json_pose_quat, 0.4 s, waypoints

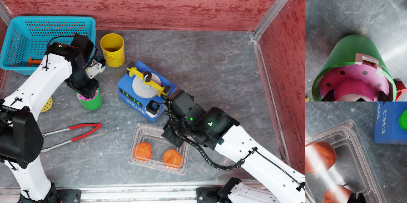R 209 -88 162, 21 31 -93, 83 -55 0, 0. L 373 196 99, 3 -2 -100, -57 -82 0, 43. Camera 13 2 851, 39 -6 -92, -2 -100 6
{"right": {"position": [0.209, -0.088, 0.162], "rotation": [0.088, -0.865, -0.464, -0.166], "gripper": 0.000}, "left": {"position": [0.373, 0.196, 0.099], "rotation": [0.004, 0.955, -0.297, 0.018], "gripper": 0.043}}

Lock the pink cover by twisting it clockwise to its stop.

{"left": {"position": [0.373, 0.197, 0.099], "rotation": [0.002, 0.955, -0.298, 0.018], "gripper": 0.027}}
